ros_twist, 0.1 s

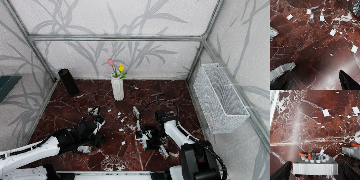R 186 -177 60, -7 54 -84, 99 14 0, 87. L 221 90 89, 50 -31 -81, -57 -82 -3, 86. Camera -102 -110 867, 64 -1 -76, 0 -100 1

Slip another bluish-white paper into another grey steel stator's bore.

right_twist: {linear: {x: 0.000, y: 0.000, z: 0.000}, angular: {x: 0.00, y: 0.00, z: 0.00}}
right_gripper: {position: 0.088}
left_twist: {linear: {x: 0.077, y: -0.112, z: -0.044}, angular: {x: -0.10, y: -0.11, z: -0.68}}
left_gripper: {position: 0.088}
